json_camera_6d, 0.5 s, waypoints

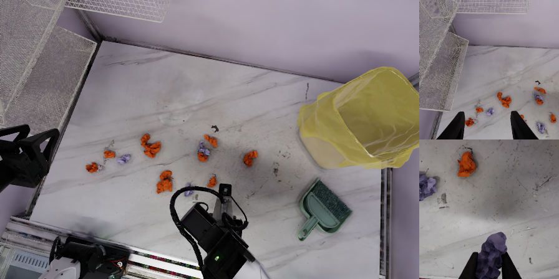R 31 233 644, 4 7 100, 99 9 -4, 24. L -301 -11 398, 13 -61 78, 99 16 -4, 46. Camera 770, 0 -26 -97
{"right": {"position": [0.031, 0.233, 0.644], "rotation": [0.095, -0.994, 0.062, 0.995, 0.093, -0.042], "gripper": 0.024}, "left": {"position": [-0.301, -0.011, 0.398], "rotation": [0.101, -0.775, -0.624, 0.987, 0.159, -0.038], "gripper": 0.046}}

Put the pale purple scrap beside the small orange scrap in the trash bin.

{"right": {"position": [0.157, 0.134, 0.559], "rotation": [0.153, -0.980, -0.128, 0.984, 0.163, -0.066], "gripper": 0.020}, "left": {"position": [-0.301, -0.011, 0.398], "rotation": [0.100, -0.774, -0.625, 0.987, 0.159, -0.039], "gripper": 0.047}}
